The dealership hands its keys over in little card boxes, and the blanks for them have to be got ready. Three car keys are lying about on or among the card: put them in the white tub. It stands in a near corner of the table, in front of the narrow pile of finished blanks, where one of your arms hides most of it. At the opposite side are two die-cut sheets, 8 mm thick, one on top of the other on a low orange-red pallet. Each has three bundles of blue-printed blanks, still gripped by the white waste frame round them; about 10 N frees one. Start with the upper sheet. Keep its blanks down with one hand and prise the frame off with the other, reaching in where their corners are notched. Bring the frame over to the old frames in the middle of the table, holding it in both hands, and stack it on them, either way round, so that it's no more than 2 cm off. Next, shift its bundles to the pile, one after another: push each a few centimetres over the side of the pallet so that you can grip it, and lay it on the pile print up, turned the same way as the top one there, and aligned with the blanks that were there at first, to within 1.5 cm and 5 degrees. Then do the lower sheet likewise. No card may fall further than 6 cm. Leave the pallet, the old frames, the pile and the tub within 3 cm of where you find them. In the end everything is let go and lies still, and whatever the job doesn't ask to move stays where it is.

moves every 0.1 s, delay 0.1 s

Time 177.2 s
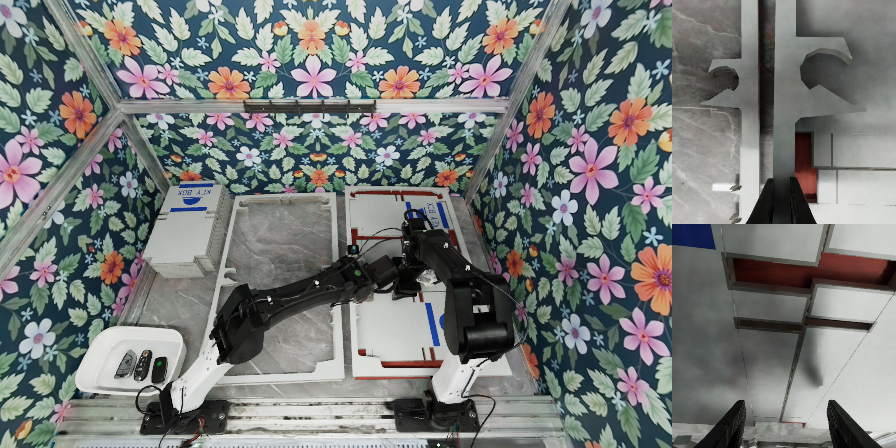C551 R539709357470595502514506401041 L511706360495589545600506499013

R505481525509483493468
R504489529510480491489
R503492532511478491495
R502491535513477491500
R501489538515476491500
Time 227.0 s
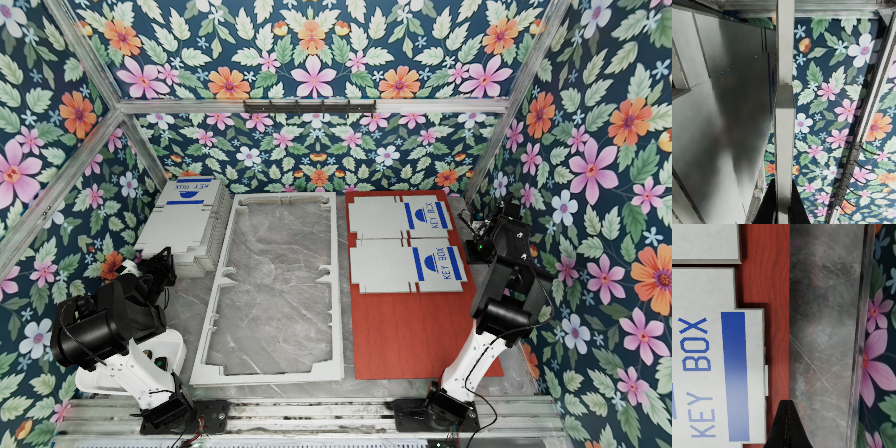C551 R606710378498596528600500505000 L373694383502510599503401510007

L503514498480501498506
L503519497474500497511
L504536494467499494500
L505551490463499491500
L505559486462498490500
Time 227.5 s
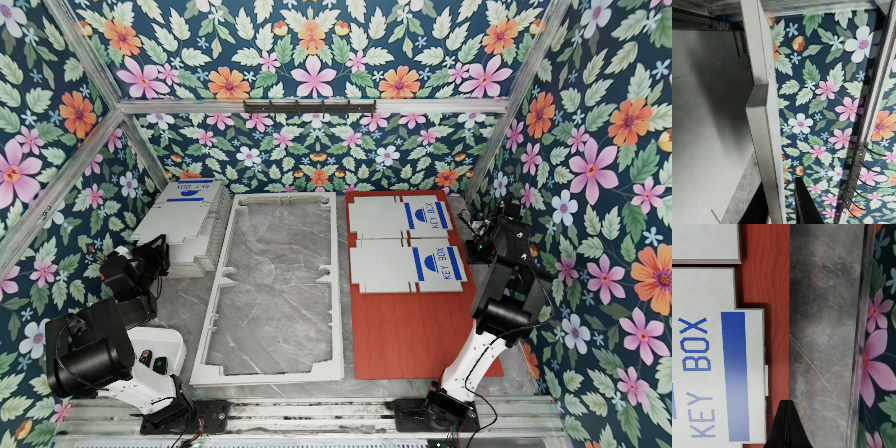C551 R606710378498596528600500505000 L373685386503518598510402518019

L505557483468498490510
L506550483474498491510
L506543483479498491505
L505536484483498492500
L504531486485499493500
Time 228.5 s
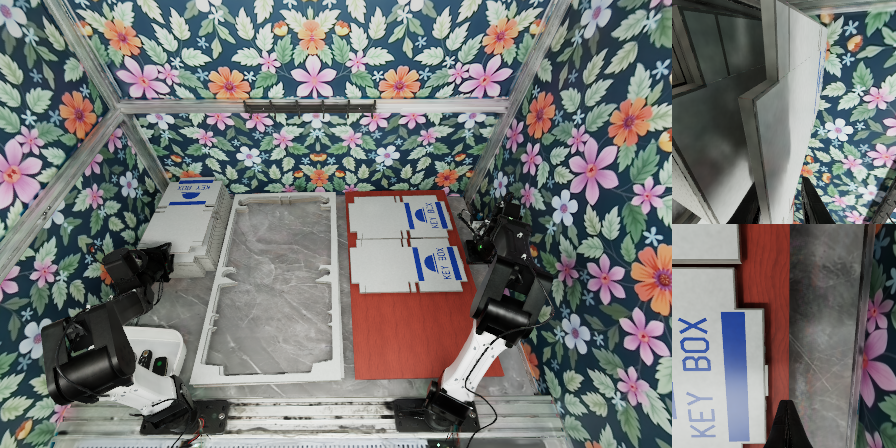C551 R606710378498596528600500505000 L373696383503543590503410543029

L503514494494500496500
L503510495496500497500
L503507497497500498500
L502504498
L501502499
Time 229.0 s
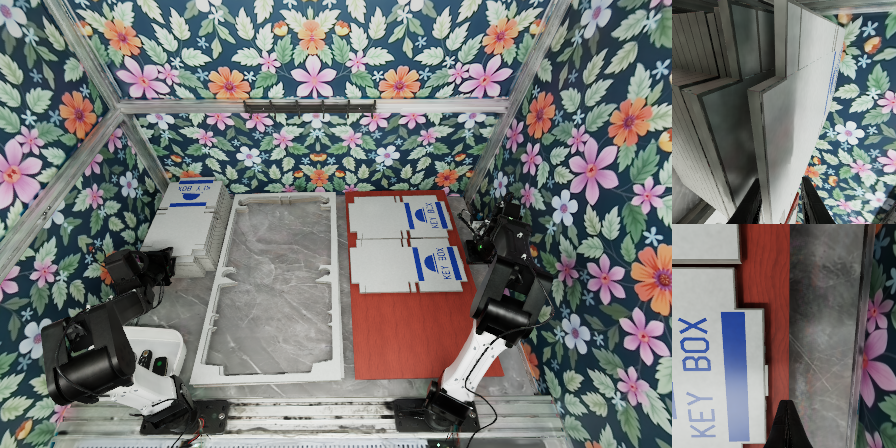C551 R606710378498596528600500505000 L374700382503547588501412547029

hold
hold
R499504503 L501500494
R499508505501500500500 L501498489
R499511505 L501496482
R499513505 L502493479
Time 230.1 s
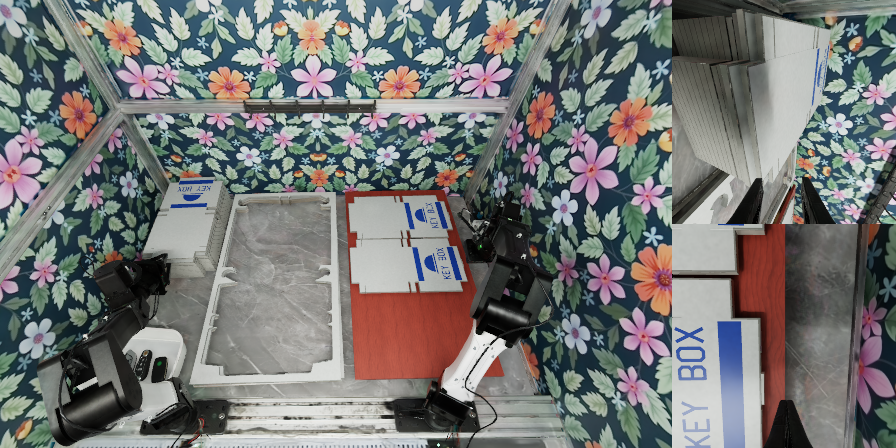C551 R607711380500595531600499505000 L375693372502543590502410543029

R496521499498501502500 L533498493497513497514
R496521499497501502500 L539498498497516497508
R497521499497500502500 L544496502498518497500
R497522499497500502500 L544495504499519497500
R497523498497500502500 L543492506500519498500
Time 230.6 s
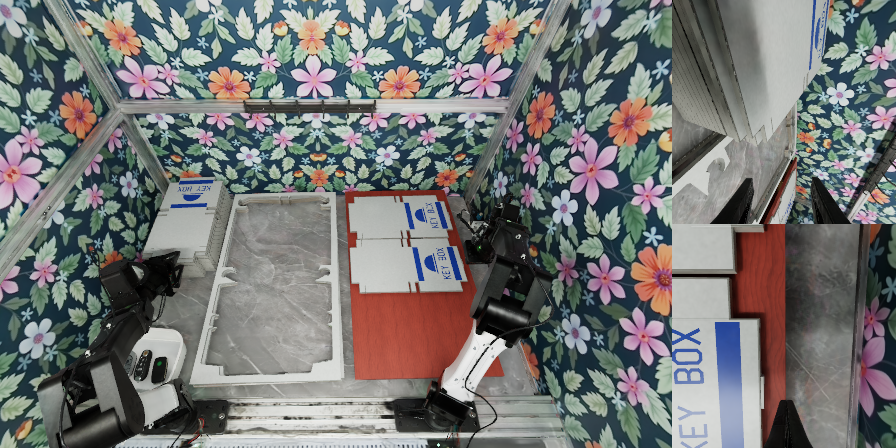C551 R607712381500595532600499504000 L390690372520543588507410542043

R496524498497500502500 L543494508502519499500
R496524497497500502500 L544498508502519499500
R497522498497500502500 L544504509502519499500
R497521498497500502500 L543507510503519499500
R497519498497500502500 L543508511504519499500
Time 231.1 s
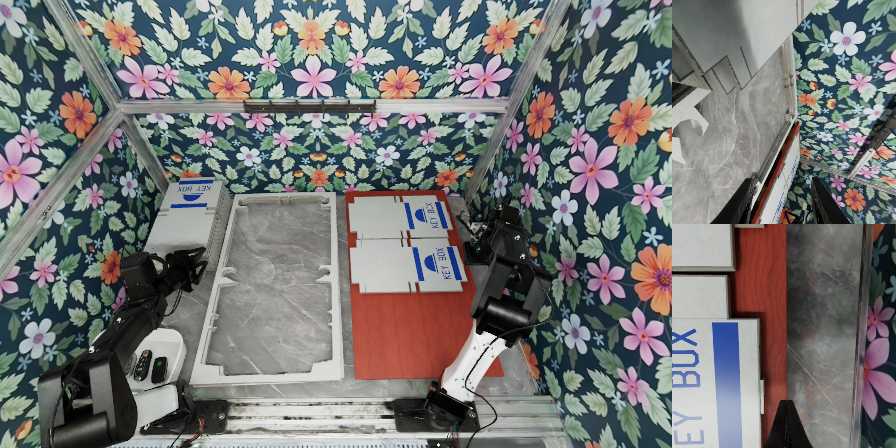C551 R607713380500595532600499505000 L409690375541540582515409538043

R497519498496500502500 L543506511505519499500
R497520497496500502500 L543506511505519499500
R497520497496500502500 L543506511505519499500
R491516497497500501500 L543504512506519499500
R485509498 L543502513506519499500
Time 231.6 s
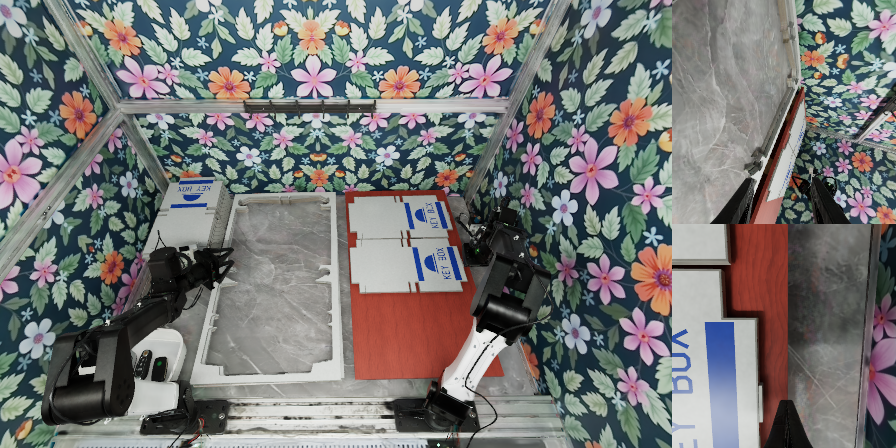C551 R607717380499595530600500505000 L425693378558537572520407532043

R479502500 L544502512507519499500
R475500500 L544503512506519499500
R470500498 L544505511506519499500
R466500497 L543506510506519499500
R464500495498501502500 L542508509506519498500
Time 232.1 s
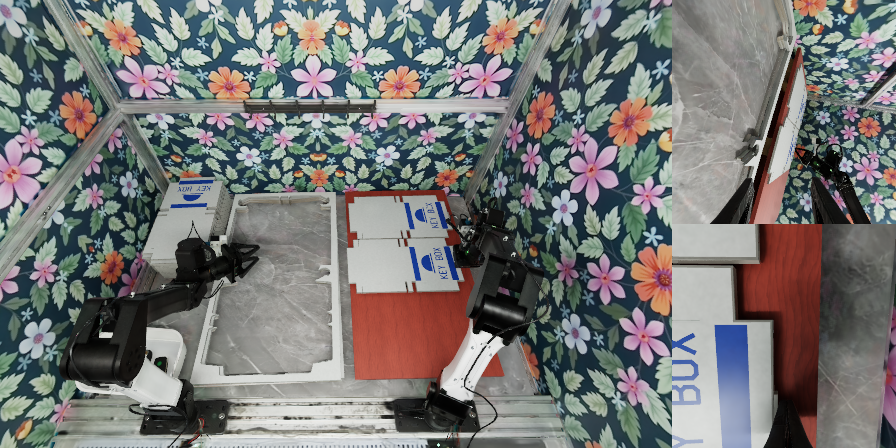C551 R599718381501595531600497505000 L446695383575532557525405521043

R463500494497501503500 L542511509505519498500
R464500493497501503500 L540516508505518499500
R464500492497501503500 L539520507505518499500
R467500491498501503500 L537525506505517499500
R469500491498501503500 L536529506504517499500
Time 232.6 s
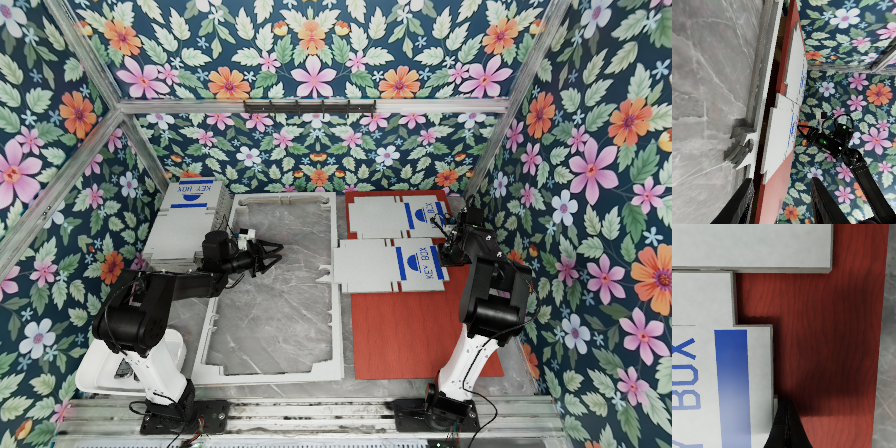C551 R589718382501595531600497505000 L461700386586529543526404512043

R478500491497500503500 L535530506504516499500
R485500492497500503500 L533529505504515498500
R490500492497500503500 L524522502503512499500
R491500492497500503500 L520519502503510499500
R491499492497500503500 L518517502502508499500
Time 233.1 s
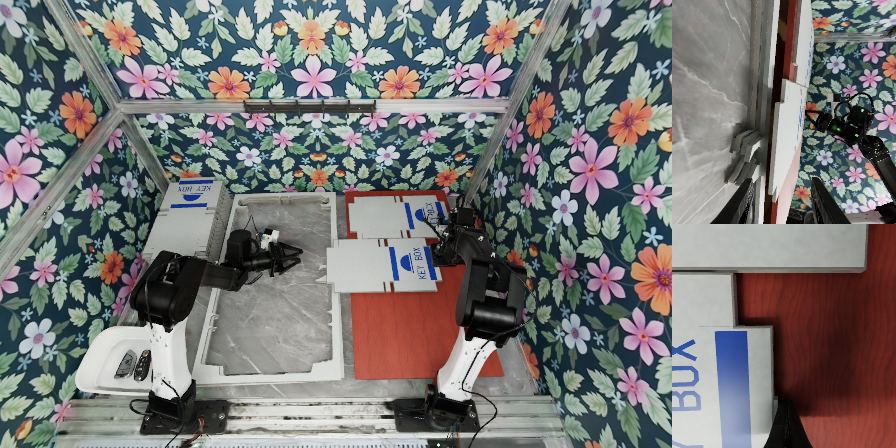C551 R585718382501595531600498504000 L474709388592527529526404505043

R491500492497499503500 L518518503502507499500
R492499493498499502500 L517521501500506500500
R493499494 L511518499500505500500
R494499495 L509515500500504500500
R497499497 L507514501
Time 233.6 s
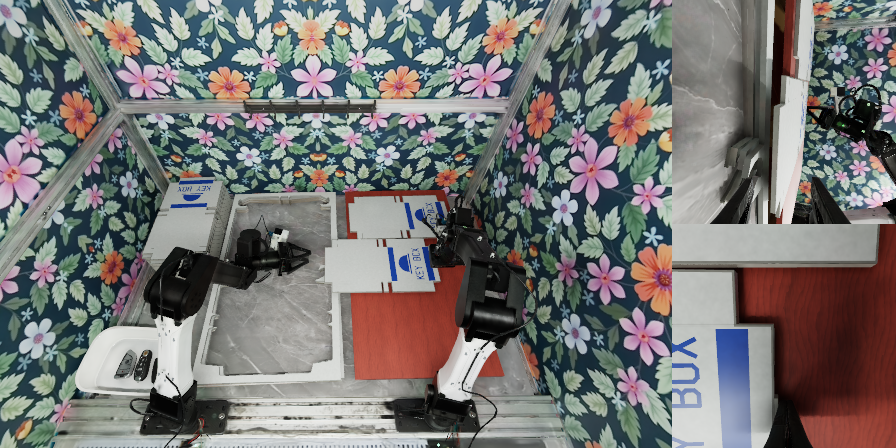C551 R583718381500595530600499504000 L480711389594525525526403501043

L508516502
L510517501
R502499500 L510518501
R502499501 L509518501
R502499501 L506516502
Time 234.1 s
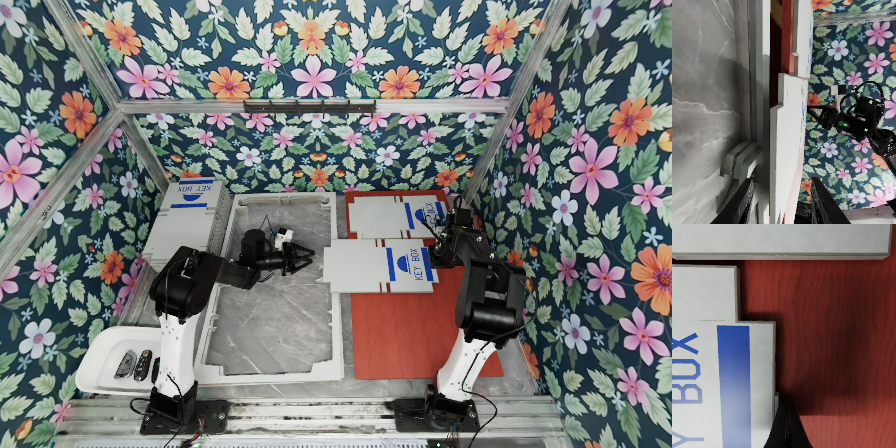C551 R582718380499596529600500505000 L484712389594524523525403498043

R502499501 L502515503
R502499501 L501514503
R502499501 L500514504
R502499501 L500515503
L500515503
L500514502497500501500
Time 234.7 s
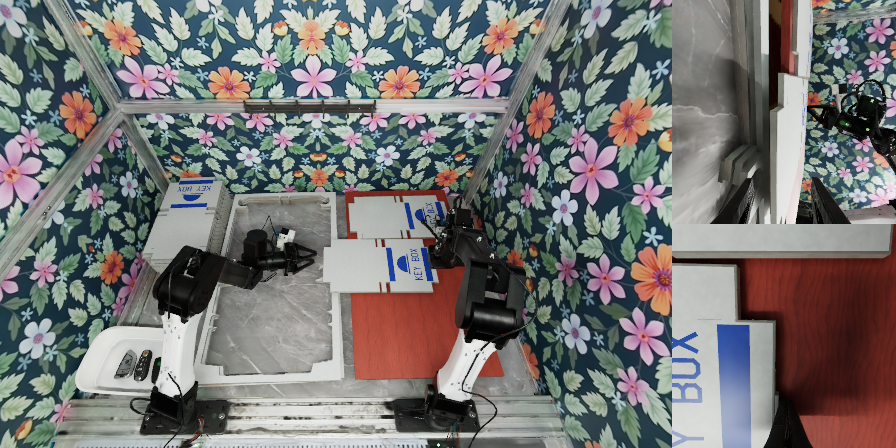C551 R582718380498596529600500505000 L485713390594524522525403498043

L499508501
L500502501
hold
hold
hold
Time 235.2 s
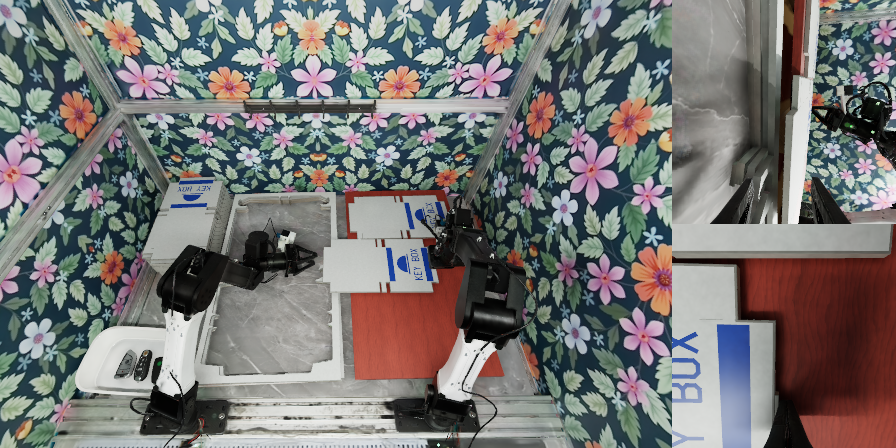C551 R582718380498596529600500505000 L485716390594525522526403500043

hold
R508494501 L501502501
R516489501 L503503504
R524482502 L507505507500501500500
R533477505 L509507508
R538476508503499499500 L514508507
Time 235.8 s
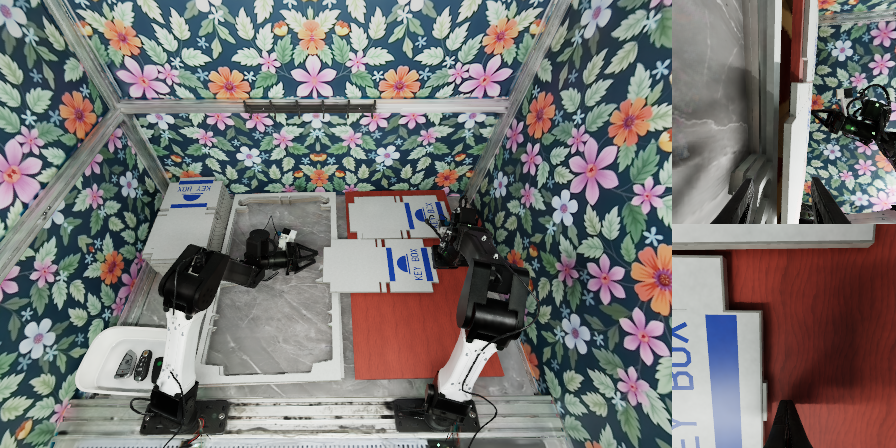C551 R587715378498596527600501503000 L486716393594524522525403499043

R538479508503498499500 L517507505498502500500
R532485513503497499500 L521505505
R527492518503497500500 L522504504
R518498528505497500500 L520504503
R514501535508497500500 L518504503
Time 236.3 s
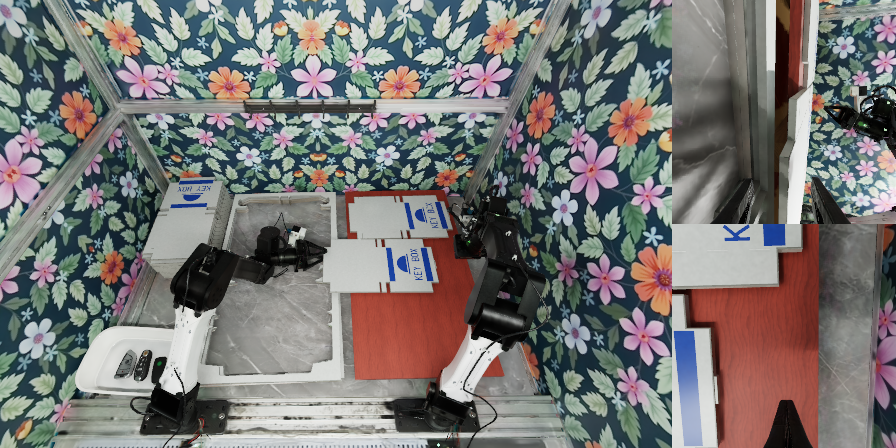C551 R599706382499595532600500503000 L494717395595524519525403498043

R511501542510498500500 L510505503
R511501548513498499500 L504505503
R511500554515499499500 L500505502
R510501556516499499500 L500504501
R510500558517500499500 L500504501499499501460
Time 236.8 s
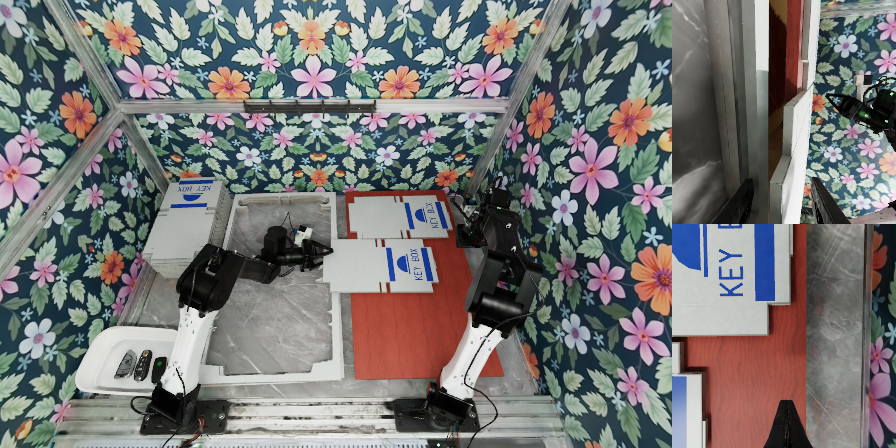C551 R602707396497591541600501505000 L498717395595524519525403499043

R508500559517500499500 L499504501499499501460
R507500559517500499500 L498496500500499498478
R507500560518500499500 L495493498498499496489
R508502558518500499500 L493483497498499493489
R507503553516500499500 L492478496498499491489
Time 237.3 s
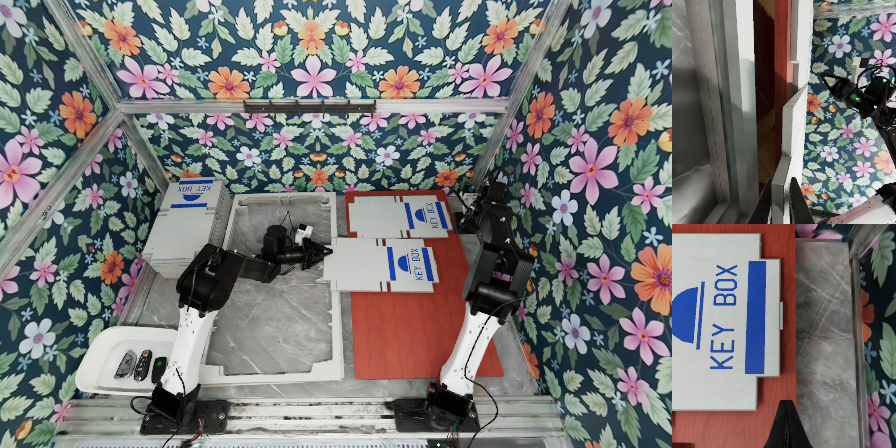C551 R604708412497584553600501505000 L499714396596521519522402498011

R506502543514500499500 L491480497498499493490
R505500537512500499500 L489477498498499493491
R505499532511500499500 L488476498498499493492
R505499532511500499500 L487475498498499493492
R504501528510500499500 L488473499499499493493
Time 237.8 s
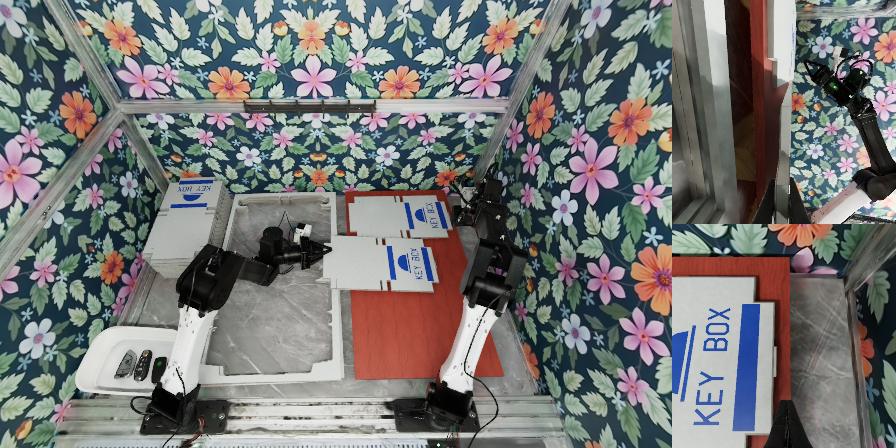C551 R605710423496578562600500505000 L497711395597513519513401501008

R503502523508500499500 L491473500501500494493
R502501519507500499500 L492470500503500494493
R503500517506500499500 L492470499504500494493
R503499516506500499500 L492468499504500494493
R503500516506500498500 L492465499505500493493
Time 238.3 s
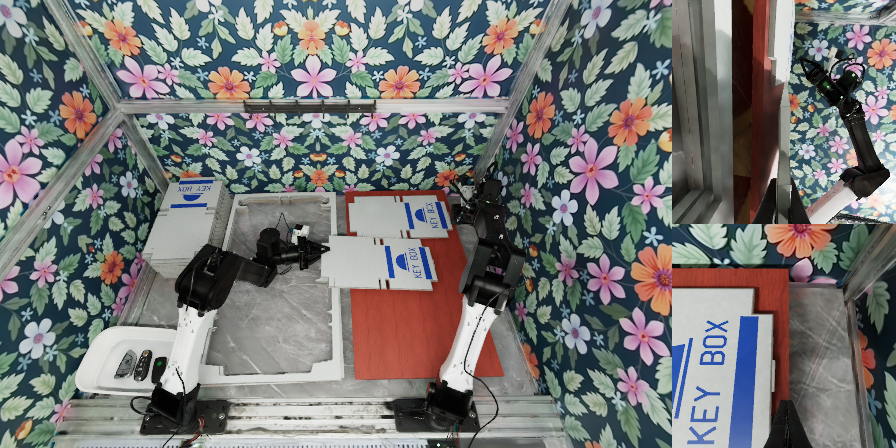C551 R605710425496577564600500505000 L496710394597511520510401505007

R503501515505500499500 L492462499506500492493
R502502512504500499500 L493462499507500493493
R502500508503500499500 L494462500509501493493
R501498505 L496461500510501494493
R501497503 L497461499510501494493
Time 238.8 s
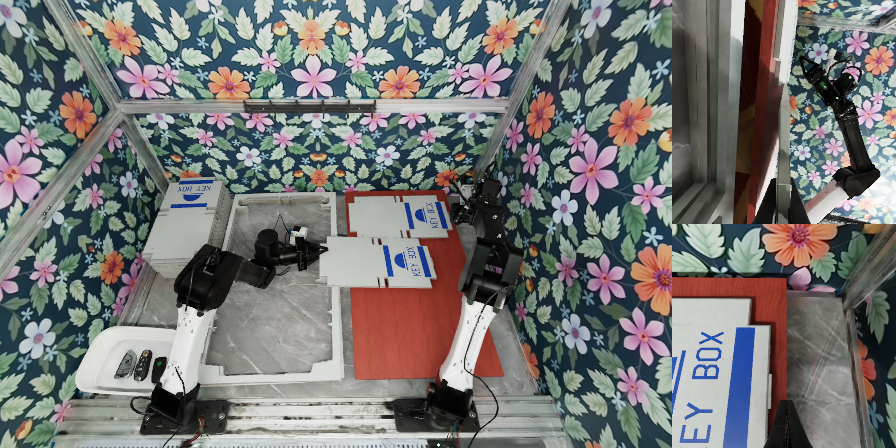C551 R606711429497575567600499506000 L495710394597510521509401509007

R500498501 L497461499511501494493
L497461499511501494493
L497462499511501494493
L499465500511501495493
L500474499509502496493
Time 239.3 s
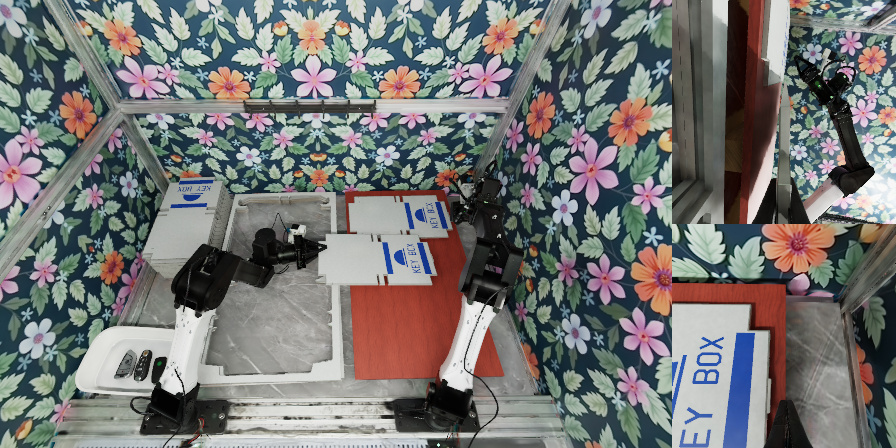C551 R606710429497574567600499506000 L494703395598506521505400504007

L501488498505501498493
hold
L500506501
L500506502
L500506502
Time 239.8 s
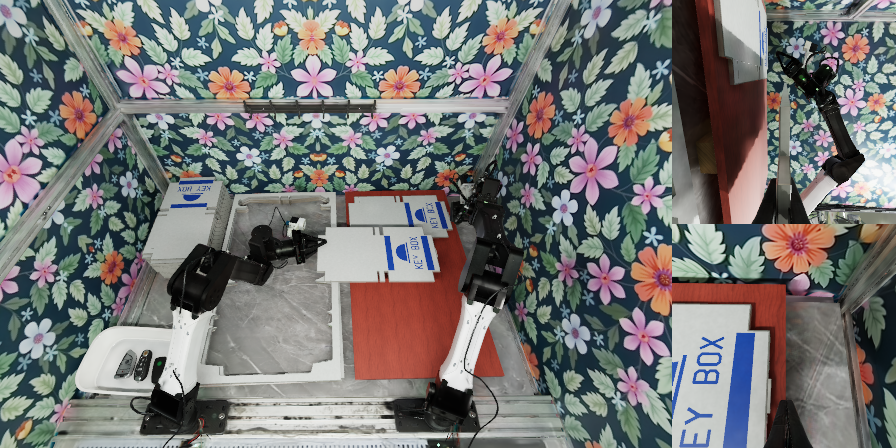C551 R606710429497574567600499506000 L494699394598502520503400498007

L500506502
L500506501
L500506501
L500506501
L500506501
L500506501
L492504500498498501493
L483501499498496500493
L472497498499494500493
L464487499502492499493
L460472500506490498493
L459463500509489497493
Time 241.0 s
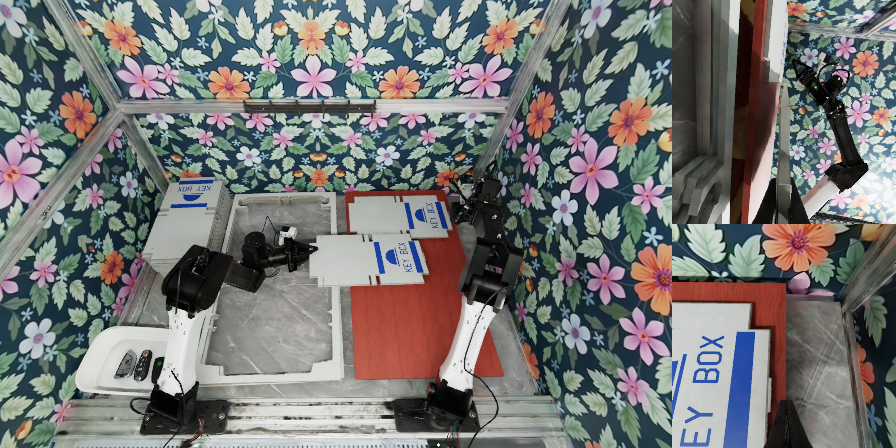C551 R606711429497574567600499506000 L485706392596508526506401508007

L459461499510488497493
L459466498509488498493
L459471497508487498493
L458473497507487499493
L458474498508487499493
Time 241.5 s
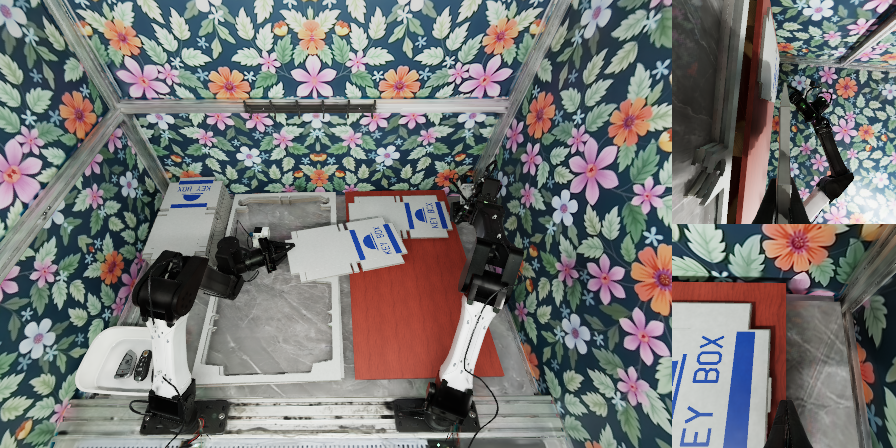C551 R606711429497574567600499506000 L465700391589508545505400508007

L457473498508486499493
L457473498509486499493
L457474497508485499493
L458474497508485500493
L458474497508485500493
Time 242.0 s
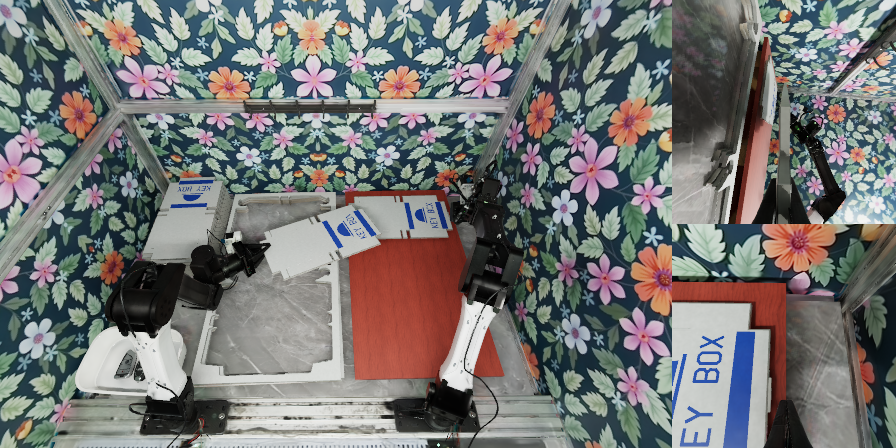C551 R606711429497574567600499506000 L448697390579508560504400508007

L458475498508485500493
L457477498508484500493
L457478497508484500493
L456478497508484501493
L456476497508483501493
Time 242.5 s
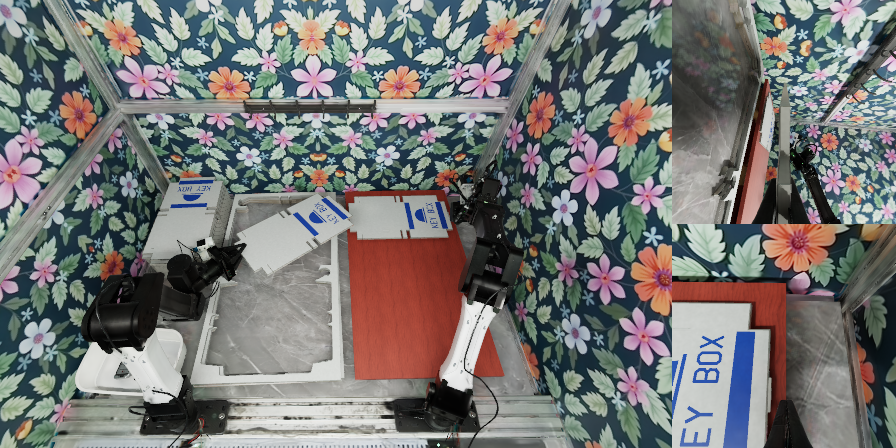C551 R606711429497574567600499506000 L428694387562509578503400509007

L456476497508483501493
L457477497508483501493
L456480497507483501493
L456481497506483501493
L455480496506482502493
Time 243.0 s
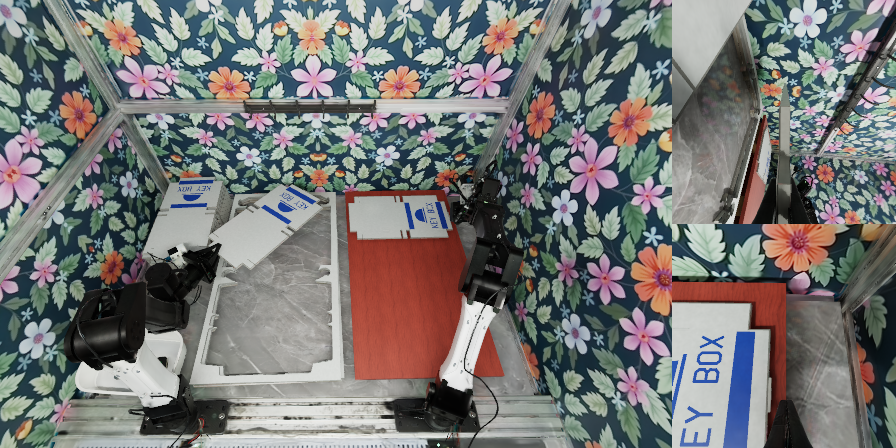C551 R606711429497574567600499506000 L409692385542508590502400508007

L455480496506482502493
L455482496506482502493
L455485496505481502493
L454486496504481502493
L454485495505481502493
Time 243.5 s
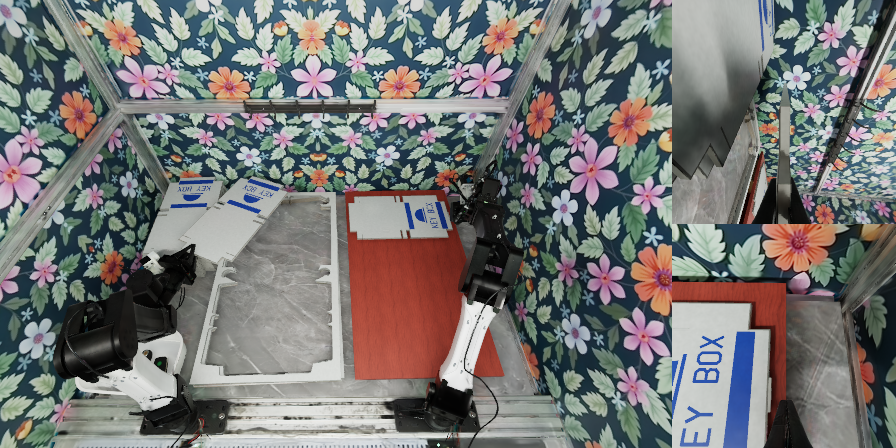C551 R606711429497574567600499506000 L390690382519508598501400508007

L453483495505481502493
L453483495506480503493
L456483495506481503493
L468482497506486503493
L472483499506488503493
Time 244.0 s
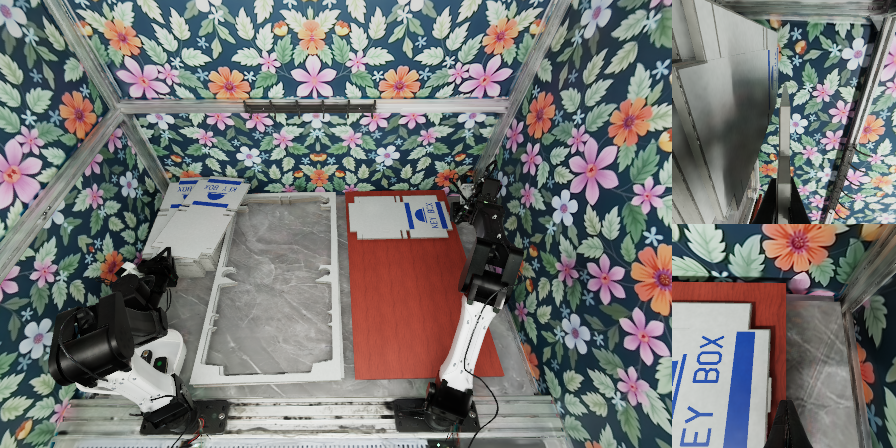C551 R606711429497574567600499506000 L374690379496510599499400510007

L475484501506490503493
L477484502506491504493
L478486505506492504493
L480488507506493504493
L483488509506494504493
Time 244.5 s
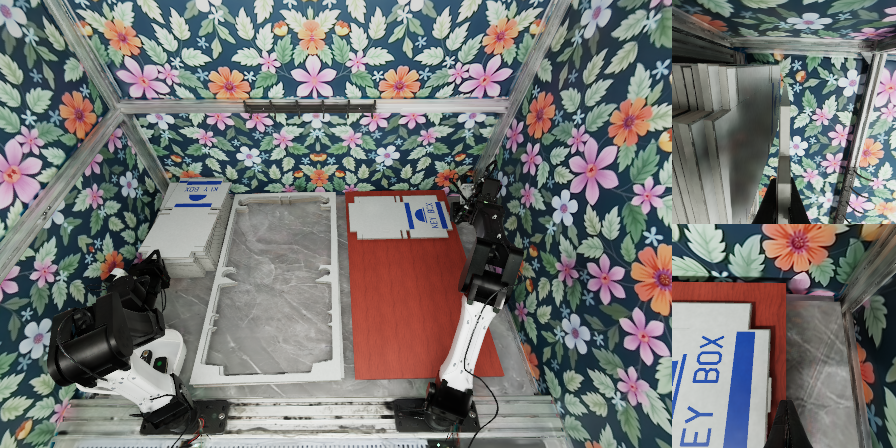C551 R606711429497574567600499506000 L366693378483512598498401512007

L486484508507495504493
L488483509508496505493
L490486509507497505493
L491487510507498505493
L493488510506498504493
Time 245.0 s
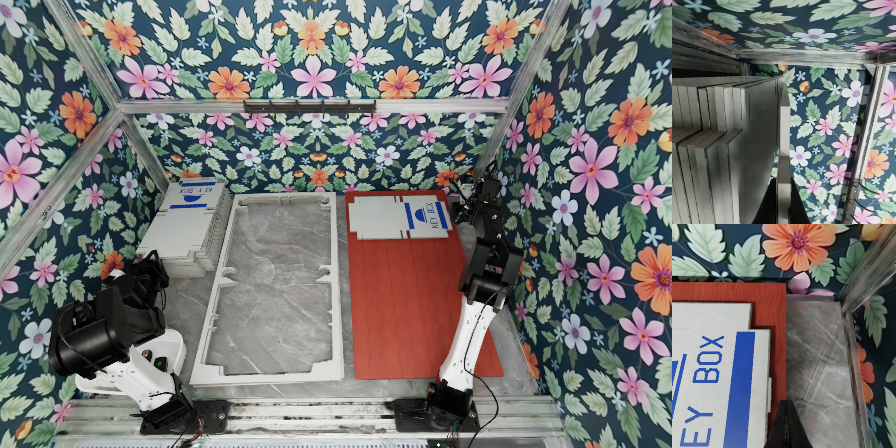C551 R606711429497574567600499506000 L363694379480512597498401512007

L494487508506499504493
L495487507506499504493
L496486506506499504493
L496486506506499504493
L496486506506499504493
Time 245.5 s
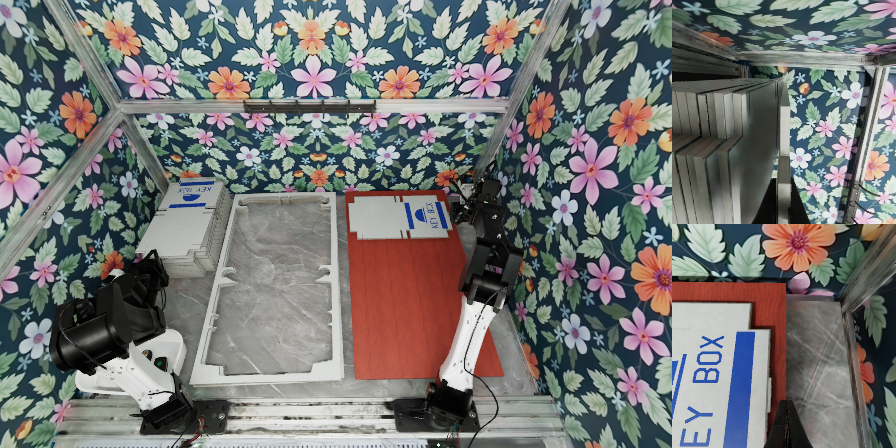C551 R606711429497574567600499506000 L363694379479511597498401511007

L496486506506499504493
L497486505505499504493
L498485503505500504493
L499486502505501503493
L501488502504501503493
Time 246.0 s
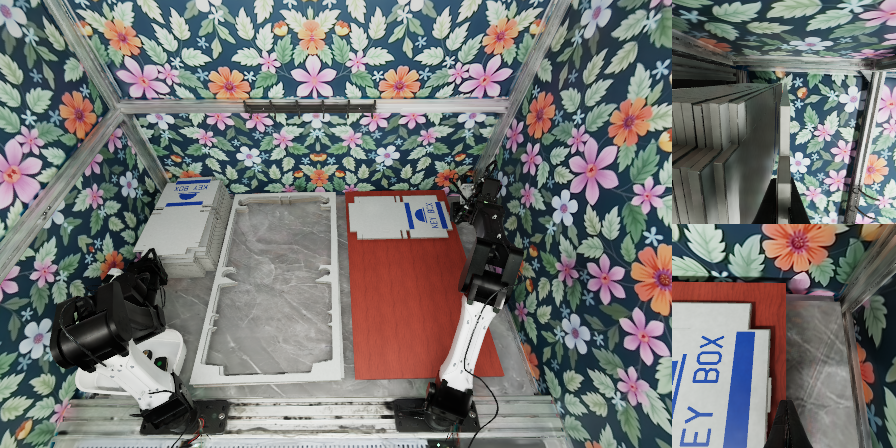C551 R606711429497574567600499506000 L361693380477509597499400509007

L502492502503502502493
L502496501
hold
L502501500
L502502500
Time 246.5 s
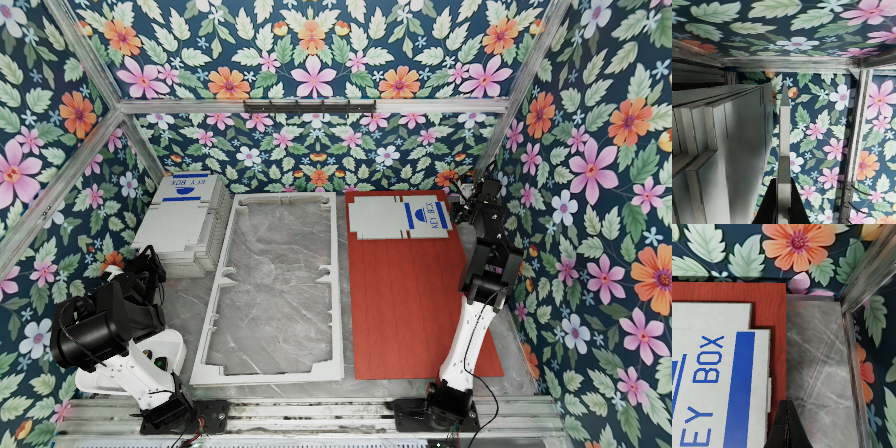C551 R606711429497574567600499506000 L361690381477505597501400506007

L502502500
L501502500
hold
hold
hold
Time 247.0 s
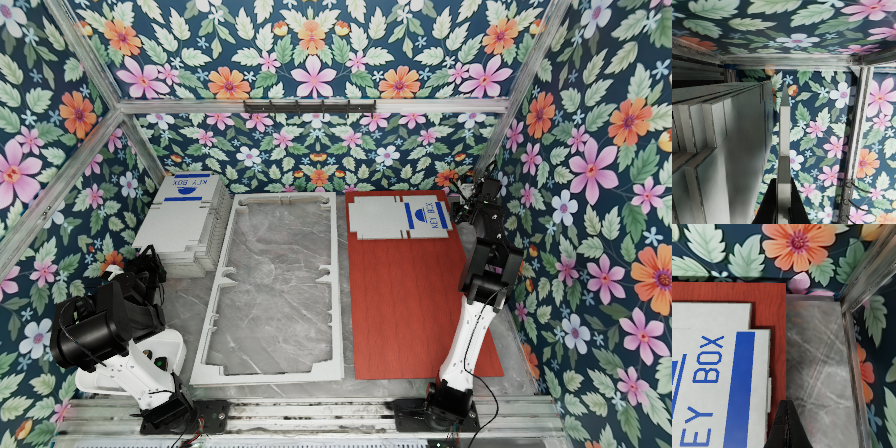C551 R606711429497574567600499506000 L361690381478505598502400506007

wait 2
L500505500497500499493
L501509501495500499493
L501512502491500499493
L501513502488500499493
L500510501489500500493
L501506500486499500514
L501511499480499499506
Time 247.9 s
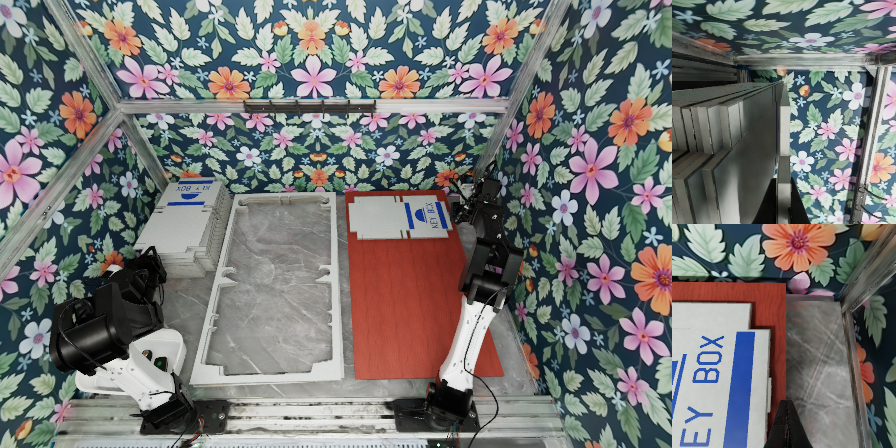C551 R606711429497574567600499506000 L361693382479513597502401513008

L502517497475499498511
L502529494469499497500
L503542491466499495500
L504548489465499495500
L506546487471499495510
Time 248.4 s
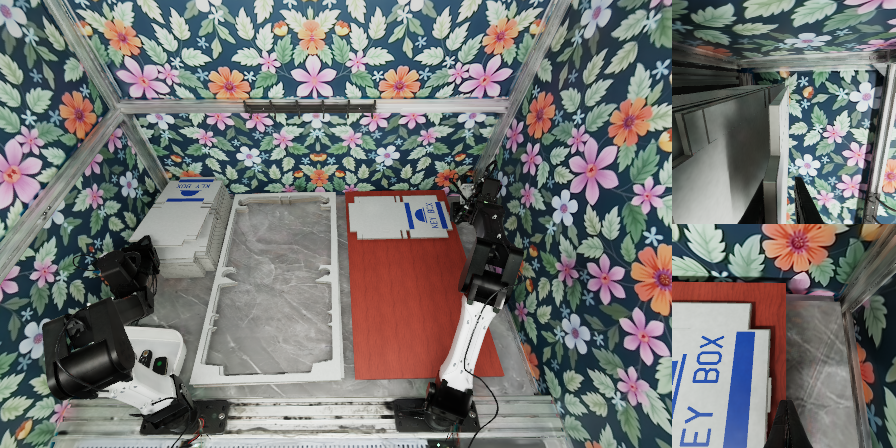C551 R606711429497574567600499506000 L360686384478525594504404527019

L507541485477500496510
L506536485482500496505
L504529486486499497500
L503524488488499498500
L503522489489499498500
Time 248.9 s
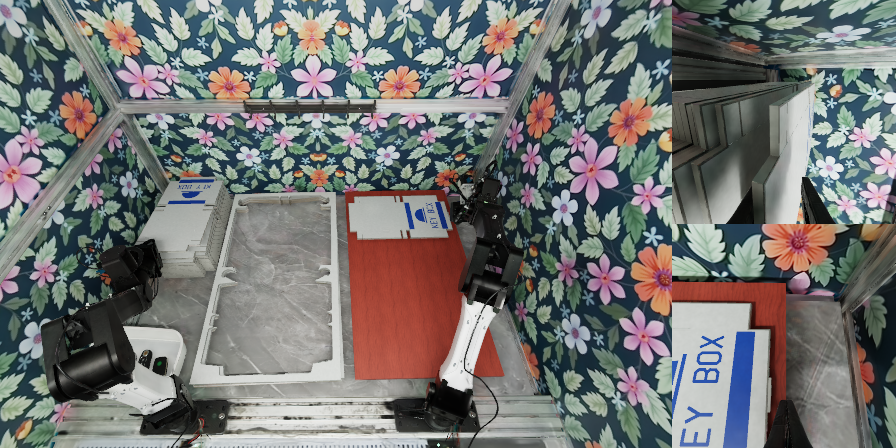C551 R606711429497574567600499506000 L361692384480538590502408540029

L502521489490499498500
L502518490491499498500
L502515492493499498500
L502513494494499498500
L501510496496500498500
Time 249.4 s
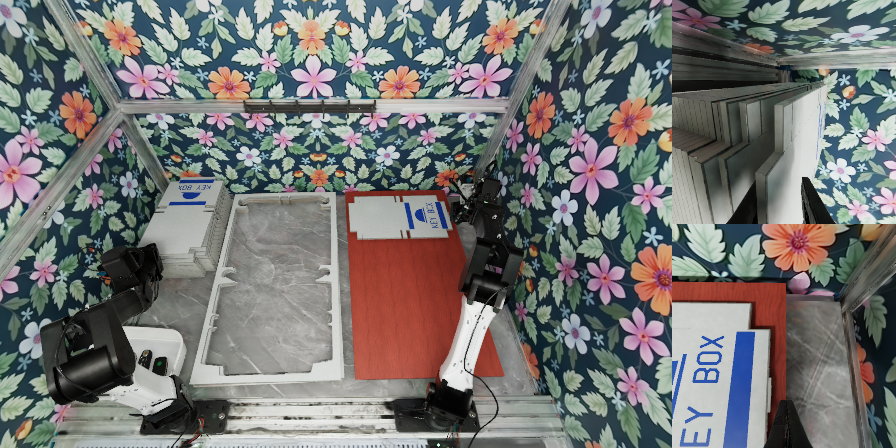C551 R606711429497574567600499506000 L361696381479545587501411546029

L501506497
L501503499
L502501500
L502500500
hold
